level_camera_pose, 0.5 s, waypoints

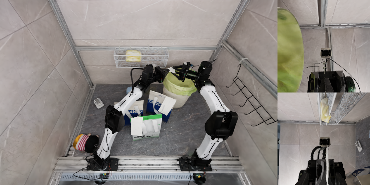R 237 485 615, -89 2 45, 3 100 1, 39. L 197 493 621, 84 -4 54, -3 -100 -2, 0. Camera 887, 0 76 65, 100 1 0
R559621404411502545503600501039 L549623405584496554497400498000

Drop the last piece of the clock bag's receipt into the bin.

R559623407411502546503600501000 L549624405584497555497400498000
